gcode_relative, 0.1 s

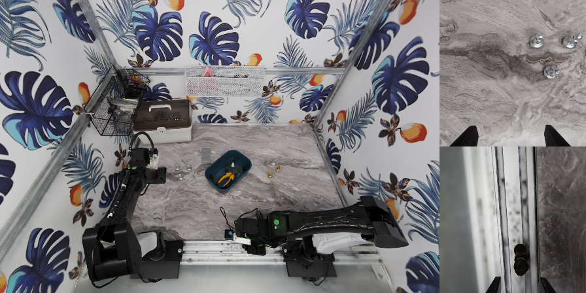R 19 -54 81, 1 28 -96, 100 -6 -1, 32. L 286 337 137, 49 0 -87, 0 -100 1, 60. Camera -140 47 875, 63 1 -78, 0 -100 -1

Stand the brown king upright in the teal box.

T1 G91 G1 X0.1 Y0.1 Z-0.5 A0.0 B0.0 C0.0 S32.8
T2 G91 G1 X0.0 Y0.0 Z0.0 A0.0 B0.0 C0.0 S60.1
